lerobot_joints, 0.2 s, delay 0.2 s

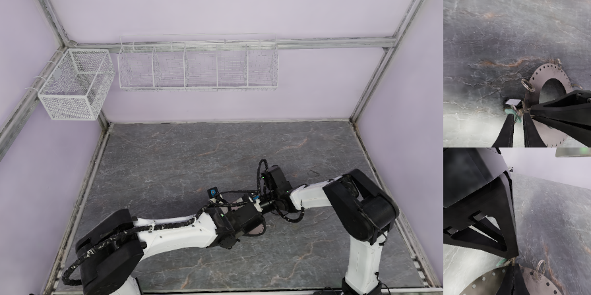R joints 30 112 50 9 -67 -57, 248 14 69, -25 91 -32, 95 29 10, 2. L joints -62 93 56 -34 -31 -77, 230 43 84, 57 -1 -82, 27 -94 20, 10. Camera -119 62 871, 64 -1 -77, -2 -100 0
{"right_j1.pos": 29.9, "right_j2.pos": 112.3, "right_j3.pos": 50.0, "right_j4.pos": 9.1, "right_j5.pos": -66.6, "right_j6.pos": -56.6, "right_grip.pos": 2, "left_j1.pos": -62.4, "left_j2.pos": 93.3, "left_j3.pos": 56.4, "left_j4.pos": -34.3, "left_j5.pos": -30.9, "left_j6.pos": -77.1, "left_grip.pos": 11}

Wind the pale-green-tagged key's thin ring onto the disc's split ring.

{"right_j1.pos": 29.9, "right_j2.pos": 112.3, "right_j3.pos": 50.0, "right_j4.pos": 9.1, "right_j5.pos": -66.5, "right_j6.pos": -56.6, "right_grip.pos": 0, "left_j1.pos": -62.4, "left_j2.pos": 93.3, "left_j3.pos": 56.3, "left_j4.pos": -34.1, "left_j5.pos": -30.9, "left_j6.pos": -76.9, "left_grip.pos": 0}
